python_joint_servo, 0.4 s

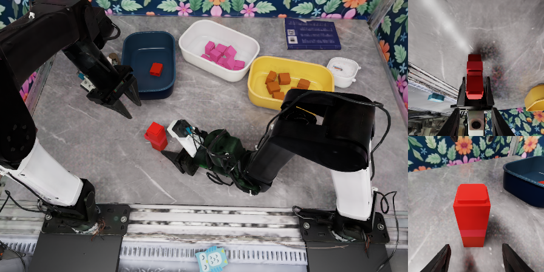R joints 68 118 34 67 6 2, 191 114 47, 45 84 -31, 88 -48 -1, 61. L joints -6 91 73 -80 26 -68, 235 205 146, -19 -40 -89, 89 -45 2, 39. Camera -133 20 693, 48 2 -88, 3 -100 0
right.servo_j([1.182, 2.064, 0.600, 1.163, 0.103, 0.032])
right.gripper.move(0.061)
left.servo_j([-0.108, 1.581, 1.276, -1.398, 0.446, -1.185])
left.gripper.move(0.039)

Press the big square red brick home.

right.servo_j([1.193, 1.958, 0.566, 1.078, 0.111, 0.033])
right.gripper.move(0.062)
left.servo_j([-0.109, 1.590, 1.272, -1.394, 0.425, -1.188])
left.gripper.move(0.040)
